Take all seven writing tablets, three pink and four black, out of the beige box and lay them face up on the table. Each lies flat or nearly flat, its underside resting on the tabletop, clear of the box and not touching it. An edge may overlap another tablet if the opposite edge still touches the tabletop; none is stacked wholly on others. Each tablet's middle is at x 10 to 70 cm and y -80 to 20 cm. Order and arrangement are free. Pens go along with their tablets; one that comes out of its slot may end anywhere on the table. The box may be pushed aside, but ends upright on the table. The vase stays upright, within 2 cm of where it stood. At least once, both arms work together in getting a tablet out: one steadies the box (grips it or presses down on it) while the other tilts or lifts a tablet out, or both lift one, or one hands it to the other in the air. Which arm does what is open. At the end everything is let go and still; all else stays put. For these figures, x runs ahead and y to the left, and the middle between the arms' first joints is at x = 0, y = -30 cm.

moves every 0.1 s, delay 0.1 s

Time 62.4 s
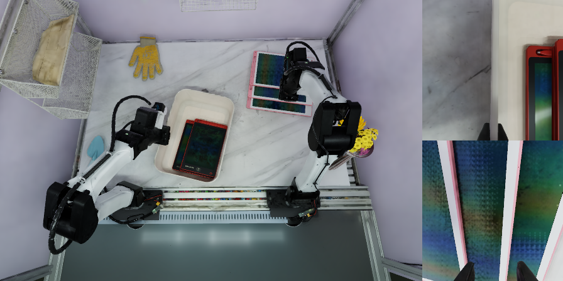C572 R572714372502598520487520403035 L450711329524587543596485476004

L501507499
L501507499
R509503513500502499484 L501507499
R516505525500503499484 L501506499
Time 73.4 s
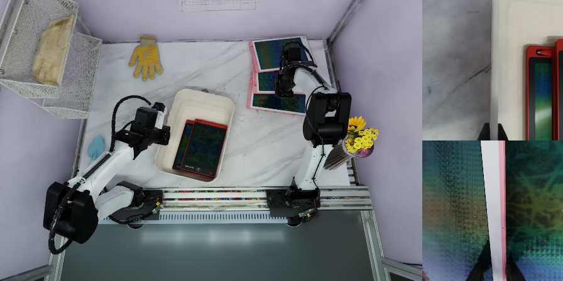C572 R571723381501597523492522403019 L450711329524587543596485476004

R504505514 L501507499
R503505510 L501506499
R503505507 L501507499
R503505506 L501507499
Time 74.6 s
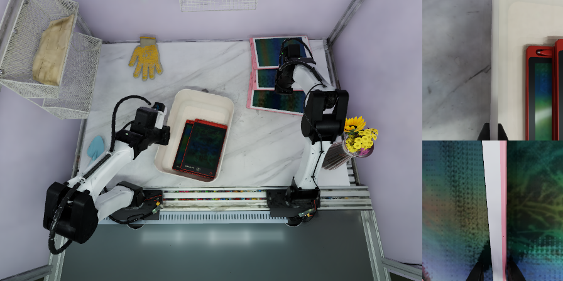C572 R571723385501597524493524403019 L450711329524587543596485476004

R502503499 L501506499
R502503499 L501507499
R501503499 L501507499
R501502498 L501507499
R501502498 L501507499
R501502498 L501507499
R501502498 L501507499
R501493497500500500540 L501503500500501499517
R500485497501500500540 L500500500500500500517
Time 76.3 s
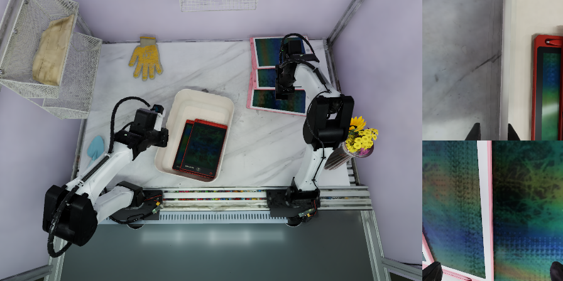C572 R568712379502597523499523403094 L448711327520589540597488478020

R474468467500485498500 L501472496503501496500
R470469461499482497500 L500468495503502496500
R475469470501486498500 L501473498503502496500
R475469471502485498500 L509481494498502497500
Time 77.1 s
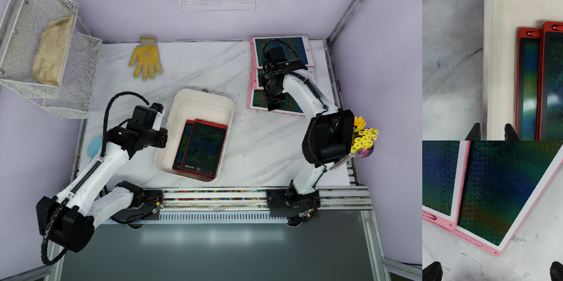C572 R551703364501598520528519406094 L450702322520592534596488476020

R473474462501481498500 L526500486484502498500
R473476460501481498500 L528501485483502498500
R473477459501480497500 L530500484483502498500
R475478460501481498500 L530500485483502497500
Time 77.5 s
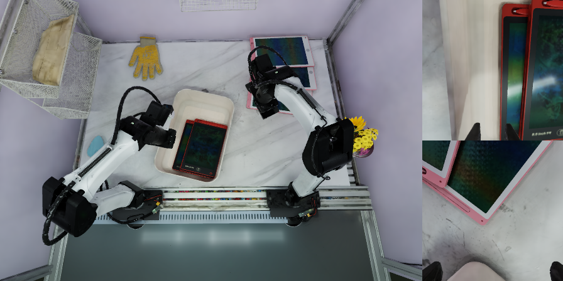C572 R541700354500598520546517413094 L457703318517597518596488475020

R475478460501481498500 L530503485484501497500
R476479459502481498500 L528507484483500497500
R479480460502482498500 L527509484485500497500
R478481459501481498500 L520511489489500496500
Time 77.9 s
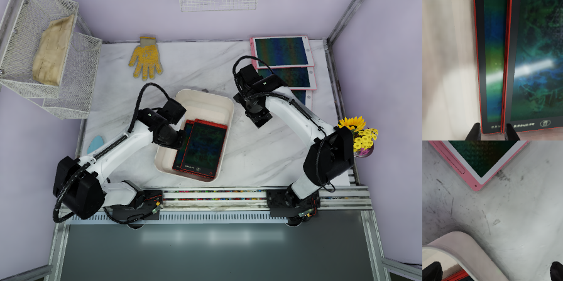C572 R532698344500598519563515424094 L464706314514599502596487475020

R478481459501481498500 L514513494494499495500
R481482461501482499500 L510513498497499495500
R481484459501482499500 L508511497498500495500
R482484458501481499500 L508506497498500495500
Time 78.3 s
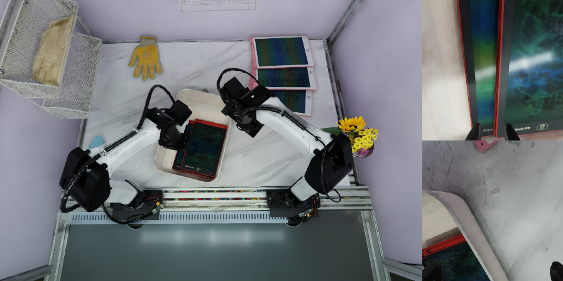C572 R523696333499598519577513438094 L466711312513599496596486476020

R483485461502482499500 L508502498498500495500
R483488460501482499500 L508500498498500495500
R484491461501482499500 L508500497498500495500
R485492462501483499500 L508500497498500495500
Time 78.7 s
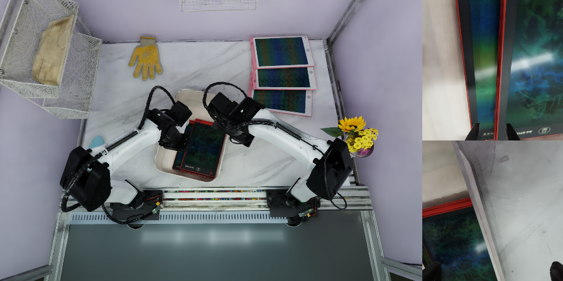C572 R514696323499598519588510454094 L467712312514599496596486477020

R488496467501485500500 L506501498498500496500
R492498474502488501500 L504501498498500497500
R495499479502490501500 L502501498
R495497483502492502500
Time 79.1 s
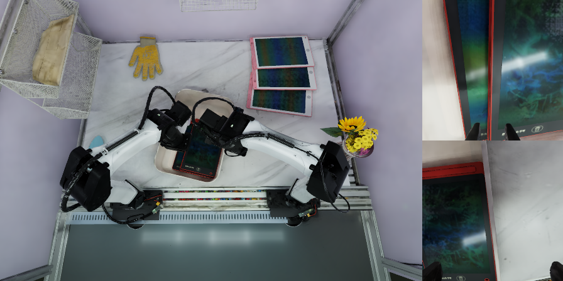C572 R509700313500598518595506468094 L469712312518598495595482477020

R494495486502493503500
R497493490502495504500
R499494493502496503500
R501496495501497503500
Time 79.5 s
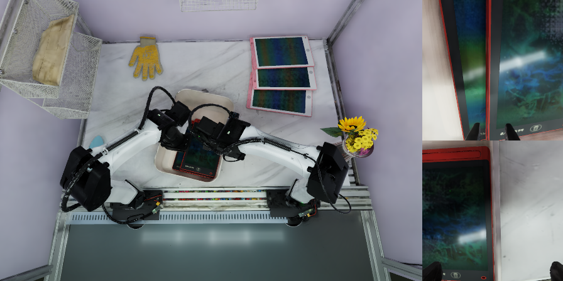C572 R508701310499598518596506473094 L469712312518598494595481477020

R501497495501498503500
R501499494501498503500
R501499495501498503500
R500496495501498503500
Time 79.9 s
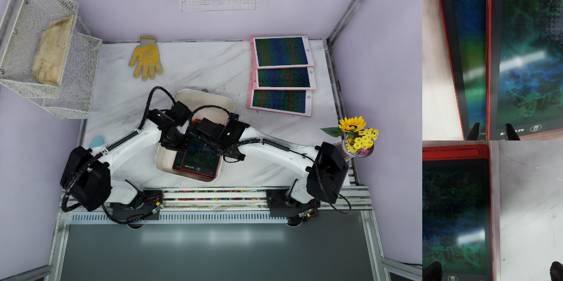C572 R508704310499598518596506473094 L469712312518598494595481477020

R500493495501498503500
R500492495501498503500
R501492495501498503500
R501492495501498503500
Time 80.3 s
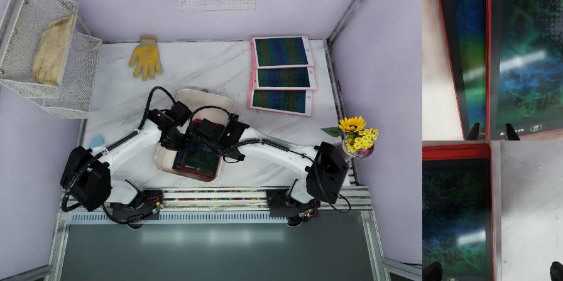C572 R508705311498598519596507473094 L469712312518598494595481477020

R501491494501498503500
R500490495501499503500
R500490497
R501494498
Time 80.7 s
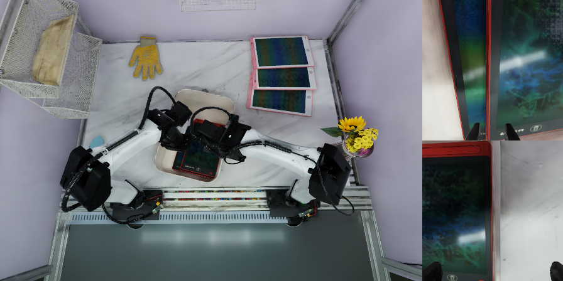C572 R508703310496598520596510475094 L469712312518598494595481477020

R501499498
R501501498
R501501499
hold
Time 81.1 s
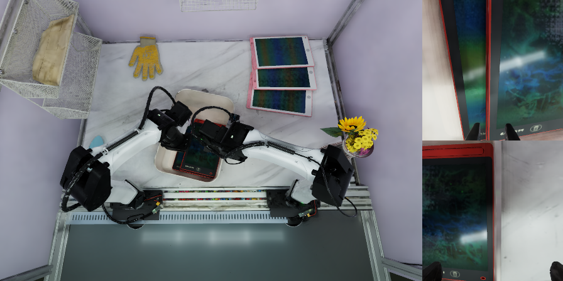C572 R508702309495598520596510475094 L469712312518598494595481477020

hold
hold
hold
R499511500499500500460 L505512502500500501500
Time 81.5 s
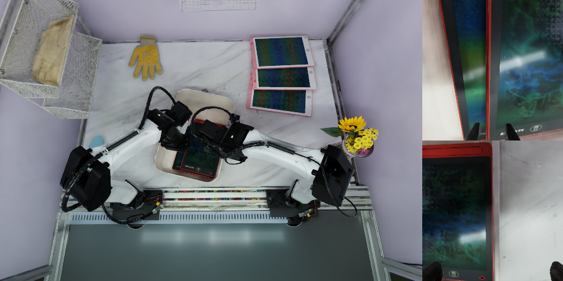C572 R508702309496598520596509475094 L469712312518598494595481477020

R498521500499500500460 L509524504501500502500
R498526500499500500460 L509527504
R496526501500500501460 L507521505
R494519503500500501460 L506510507503499498500
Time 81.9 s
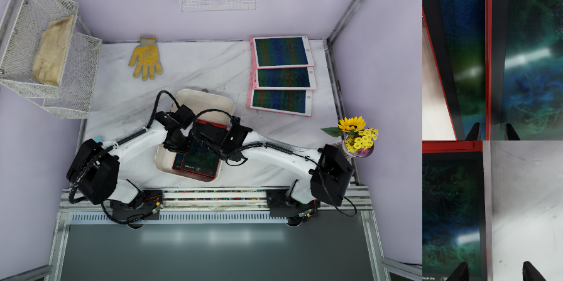C572 R509707309497598519596508475036 L470719311515599491596484476020

R494512503500500502473 L505505508503499498500
R497509502500500500490 L504503506
R500509501 L504503506
R500509501 L504503506
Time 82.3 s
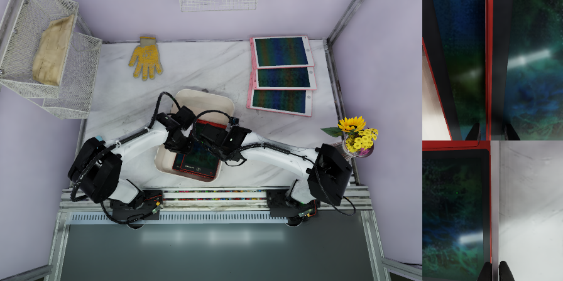C572 R508708309495598520596510476005 L470720311515599492596483476020

R500509501 L504503506
R500513500 L504502506
R500518500 L504502505
R500524501 L505502505
R500529501 L505502505
R500529501 L509502504502499497500
R500528500498501497496 L512501503501499496500
R500528500498501497496 L516499501500499493500
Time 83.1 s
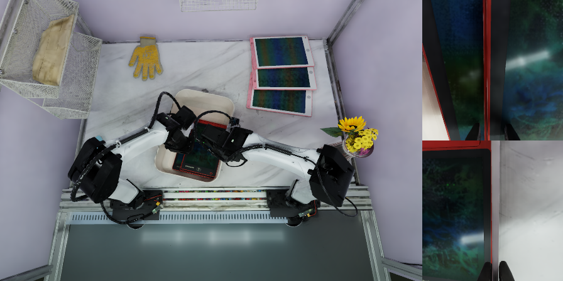C572 R508709309493598521596512476005 L471720312516598493596483477020

R500528500498501497496 L518498499499500491500
R500528500498501497496 L520496497498500489500
R500528500498501497496 L524494495497500487500
R500528500498501497496 L527491495497500484500
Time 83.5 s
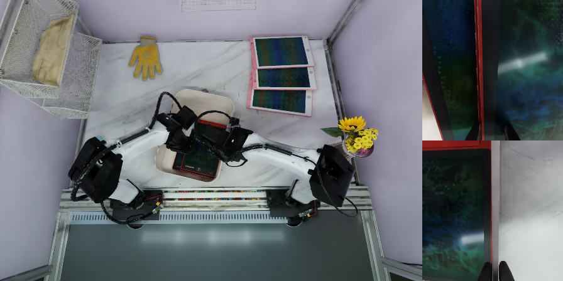C572 R508709309493598521596512476005 L472720312518598494596481477020

R500528500498501497496 L530489494496501481500
R500528500498501497496 L532483494495501476500
R500528500498501496496 L533478493494501471500
R500528500498501496496 L533471493493502466500
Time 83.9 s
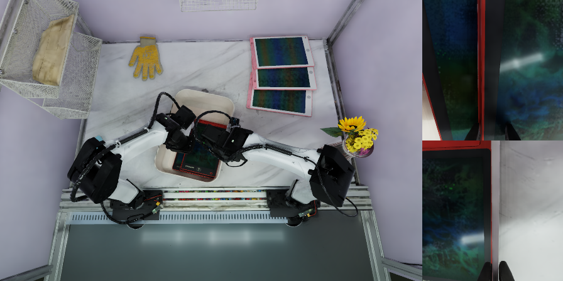C572 R508709309493597521596512476005 L472720312521597493595478480021

R501528501498501496496 L533463493493504463500
R500528500498501496496 L532455493493505460500
R500528500498501496496 L530450493494506457500
R500528501498501496496 L531448493495507457500
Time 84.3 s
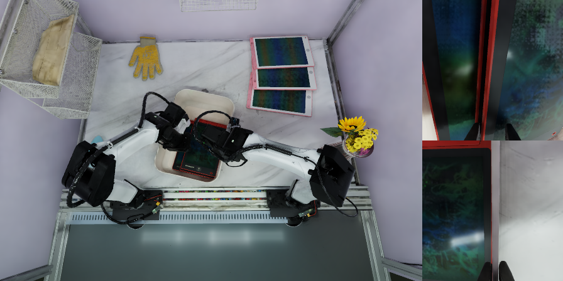C572 R508709309493597521596512476005 L472716312542590489589457488021

R500528501498501496496 L531449492495508459500
R500528500498501497496 L530456491497508465500
R500528500498501497496 L532459490498508468500
R500528500498501496496 L530464490499507473500
